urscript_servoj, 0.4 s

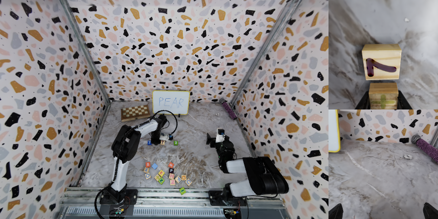R joints 4 86 11 60 4 -3, 356 -296 99, 97 -2 -25, 0 -100 8, 94. L joints -31 119 86 -57 -1 59, 332 112 18, -1 1 -100, -100 0 1, 29. Camera -106 64 883, 66 -1 -75, 1 -100 2
servoj([0.0628, 1.4924, 0.1908, 1.0477, 0.0748, -0.0508]) # right
rq_move(0) # right
servoj([-0.5356, 2.0820, 1.4979, -0.9935, -0.0099, 1.0350]) # left
rq_move(177) # left

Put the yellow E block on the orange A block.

servoj([-0.5365, 2.0471, 1.5757, -1.1095, -0.0095, 1.0339]) # left
rq_move(136) # left
